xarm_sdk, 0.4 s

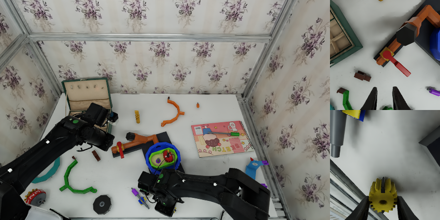R 94 -93 25, -4 -8 -100, 91 -42 0, 40. L 310 165 157, 34 -14 -93, -45 -89 -3, 22. Camera -113 -62 867, 65 -1 -76, 0 -100 2
right.set_servo_cartesian([94.1, -92.6, 24.7, -179.9, 5.0, 65.1])
right.set_gripper_position(377)
left.set_servo_cartesian([310.0, 165.3, 156.6, -177.9, -21.5, -27.4])
left.set_gripper_position(205)

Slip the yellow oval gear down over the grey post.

right.set_servo_cartesian([93.7, -93.7, 52.5, -179.9, 5.2, 65.1])
right.set_gripper_position(0)
left.set_servo_cartesian([293.8, 212.4, 165.8, -178.1, -23.1, -19.6])
left.set_gripper_position(204)
